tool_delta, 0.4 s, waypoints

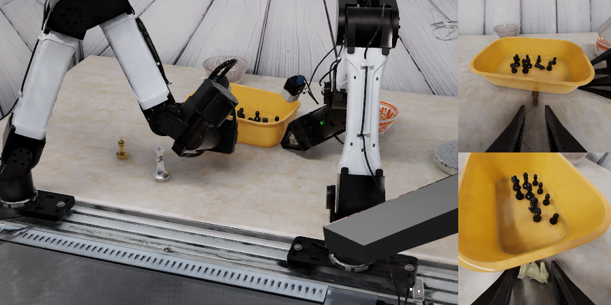R 141 715 1400, -54 65 54, 71 0 71, 55. L -10 682 1360, 31 42 85, 94 -1 -34, 28. Camera 731, 0 47 88, 100 0 0

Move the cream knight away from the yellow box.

R500500500499500500445 L496510518499500500501
